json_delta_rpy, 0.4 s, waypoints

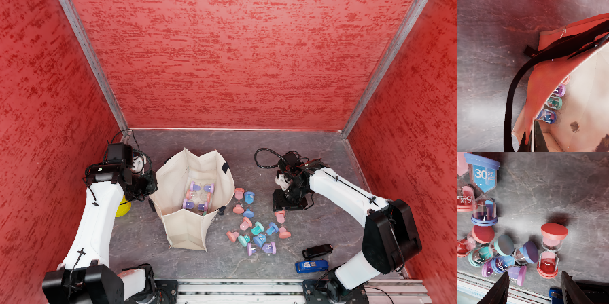R 253 -153 109, -2 18 -98, 14 -97 -19, 54. L 278 294 206, 41 -24 -88, 20 -92 34, 2. Camera -120 58 888, 63 -2 -77, 0 -100 2

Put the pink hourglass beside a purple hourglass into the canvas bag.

{"right": {"position": {"x": -2.4, "y": -19.1, "z": -39.7}, "rotation": {"roll": -2.9, "pitch": 0.6, "yaw": -3.4}, "grip": 0.59}, "left": {"position": {"x": 0.0, "y": 0.1, "z": 0.0}, "rotation": {"roll": 0.1, "pitch": 0.0, "yaw": 0.0}, "grip": 0.00}}
